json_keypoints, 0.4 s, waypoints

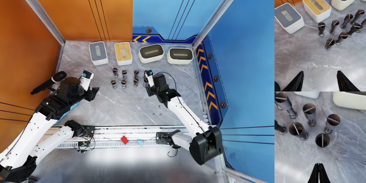R 324 -129 129, 53 29 -80, 52 -85 4, 4. L 242 206 215, 66 -24 -71, -34 -94 1, 60. Camera 15 -35 849, 34 -2 -94, 9 -99 5
{"right": {"points": [260.1, -163.6, 224.2, 317.6, -118.5, 128.3, 330.1, -138.9, 129.1]}, "left": {"points": [162.6, 235.3, 300.3, 228.8, 168.7, 215.7, 255.7, 243.6, 215.2]}}

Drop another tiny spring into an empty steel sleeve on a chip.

{"right": {"points": [327.7, -152.2, 213.0, 421.8, -98.6, 160.3, 430.1, -116.8, 160.3]}, "left": {"points": [162.6, 235.3, 300.3, 228.7, 168.4, 215.7, 255.8, 244.0, 215.2]}}
